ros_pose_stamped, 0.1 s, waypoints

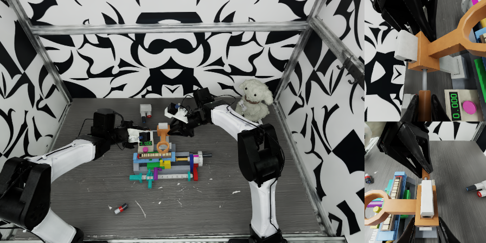R 407 -6 165, -1 85 -52, 100 1 -1, 26. L 399 94 166, 52 -71 -48, -69 -1 -72, 14. Camera -130 -47 861, 64 -1 -77, -1 -100 0
right_pose: {position: {x: 0.4071, y: -0.0056, z: 0.1651}, orientation: {x: -0.613, y: -0.619, z: -0.343, w: 0.350}}
right_gripper: {position: 0.0258}
left_pose: {position: {x: 0.3993, y: 0.0944, z: 0.1656}, orientation: {x: -0.498, y: 0.703, z: -0.509, w: 0.008}}
left_gripper: {position: 0.0141}

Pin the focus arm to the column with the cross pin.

right_pose: {position: {x: 0.4073, y: -0.0056, z: 0.1651}, orientation: {x: -0.612, y: -0.620, z: -0.345, w: 0.349}}
right_gripper: {position: 0.0120}
left_pose: {position: {x: 0.3991, y: 0.0850, z: 0.1655}, orientation: {x: -0.499, y: 0.705, z: -0.505, w: 0.010}}
left_gripper: {position: 0.0001}
